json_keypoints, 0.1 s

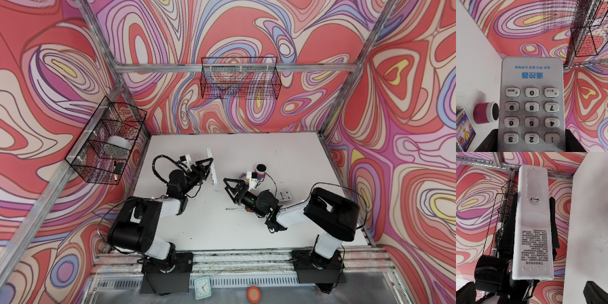R 256 58 189, 60 80 6, 14 -3 -99, 89. L 363 134 199, 75 -66 -2, -10 -13 99, 50. Camera -141 57 891, 64 -1 -77, -2 -100 -1
{"right": {"points": [183.7, -37.4, 181.9, 247.9, 60.1, 242.9, 263.6, 56.5, 135.5]}, "left": {"points": [273.1, 213.2, 200.6, 359.4, 128.9, 233.4, 366.2, 138.2, 164.2]}}

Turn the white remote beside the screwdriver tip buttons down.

{"right": {"points": [183.6, -35.8, 184.6, 247.0, 60.4, 248.4, 264.2, 58.9, 141.2]}, "left": {"points": [264.9, 217.1, 202.0, 347.5, 131.7, 224.1, 351.5, 133.1, 195.3]}}
